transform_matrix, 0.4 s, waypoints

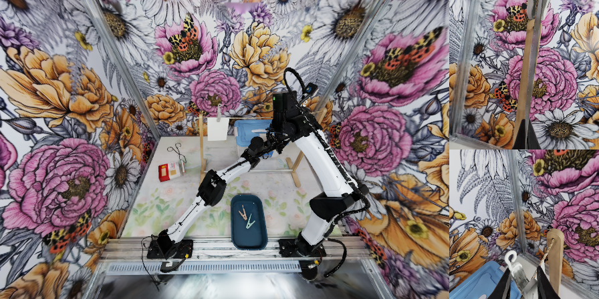R 431 -275 469, 65 -75 -13, -76 -65 -9, 27. L 419 -275 316, 18 -92 35, -97 -12 20, 1. Camera -67 58 795, 65 -1 -76, -1 -100 0
right matrix: 0.016 -0.758 0.652 0.431 -0.156 -0.646 -0.747 -0.275 0.988 -0.090 -0.129 0.469; gripper: 0.027
left matrix: 0.142 -0.973 0.184 0.419 0.378 -0.119 -0.918 -0.275 0.915 0.200 0.350 0.316; gripper: 0.001

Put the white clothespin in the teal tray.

right matrix: 0.017 -0.757 0.653 0.431 -0.157 -0.647 -0.746 -0.275 0.987 -0.090 -0.130 0.469; gripper: 0.016
left matrix: 0.142 -0.973 0.184 0.419 0.377 -0.118 -0.919 -0.276 0.915 0.200 0.350 0.316; gripper: 0.000
